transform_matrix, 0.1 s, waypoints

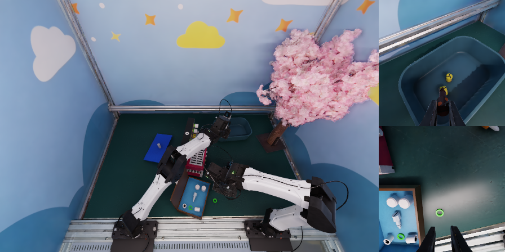R 151 -102 100, 18 -1 -98, -34 -94 -5, 21. L 519 -163 124, 72 -45 -53, -54 -84 -1, 16. Camera -131 65 903, 65 -1 -76, -1 -100 1
right matrix: 0.921 -0.345 0.181 0.151 -0.349 -0.937 -0.010 -0.102 0.173 -0.054 -0.983 0.100; gripper: 0.021
left matrix: 0.442 -0.542 0.715 0.519 -0.294 -0.841 -0.455 -0.163 0.848 -0.010 -0.531 0.124; gripper: 0.016

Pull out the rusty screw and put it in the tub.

right matrix: 0.924 -0.339 0.178 0.151 -0.343 -0.939 -0.008 -0.103 0.170 -0.054 -0.984 0.099; gripper: 0.020
left matrix: 0.450 -0.539 0.712 0.519 -0.284 -0.843 -0.457 -0.165 0.846 0.004 -0.533 0.127; gripper: 0.009
